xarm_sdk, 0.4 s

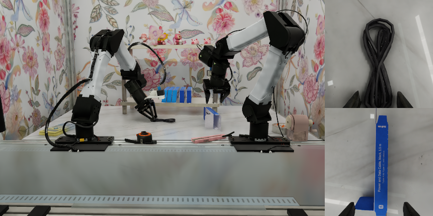R 236 -179 117, 47 6 -88, 15 -99 1, 56. L 352 85 21, -9 -56 -82, -98 18 -1, 44. Camera -1071 -17 333, 98 4 -19, 4 -100 -1
right.set_servo_cartesian([236.5, -178.9, 116.9, 179.2, -28.5, 8.8])
right.set_gripper_position(509)
left.set_servo_cartesian([351.6, 85.4, 20.6, -179.1, -34.5, -100.9])
left.set_gripper_position(399)

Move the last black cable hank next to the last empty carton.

right.set_servo_cartesian([236.4, -179.0, 116.8, 179.2, -28.5, 8.8])
right.set_gripper_position(508)
left.set_servo_cartesian([348.0, 85.2, 20.6, -180.6, -35.0, -100.3])
left.set_gripper_position(243)
